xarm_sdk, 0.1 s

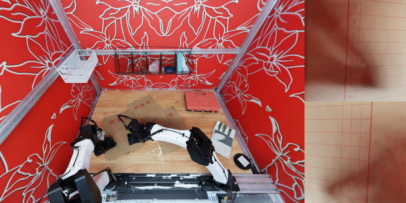R 238 181 45, 17 39 -91, 37 -88 -31, 76. L 186 341 48, 24 -19 -95, 41 -87 28, 77. Camera -59 63 787, 65 1 -76, 0 -100 -1
right.set_servo_cartesian([237.6, 180.8, 45.2, -161.3, -17.0, 17.4])
right.set_gripper_position(666)
left.set_servo_cartesian([186.2, 341.1, 47.6, 163.9, -7.6, 27.5])
left.set_gripper_position(675)

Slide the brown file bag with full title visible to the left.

right.set_servo_cartesian([217.5, 214.5, 54.8, -159.6, -17.0, 19.4])
right.set_gripper_position(665)
left.set_servo_cartesian([166.9, 344.6, 49.5, 160.5, -7.0, 25.4])
left.set_gripper_position(665)
